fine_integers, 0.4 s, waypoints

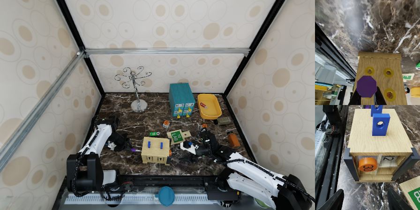R 136 -68 128, 6 86 -51, 100 -8 -1, 62. L 165 228 120, -13 -50 -86, 99 -10 -9, 18. Camera -137 68 883, 65 0 -76, 0 -100 1
13574,-6825,12799,-16654,-15262,-9360,6212,16455,22828,11968,20374,18844,-6519,1751

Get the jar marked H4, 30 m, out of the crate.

13713,-6730,12839,-16719,-15231,-9375,6201,16123,21630,11952,20192,18951,-6680,0
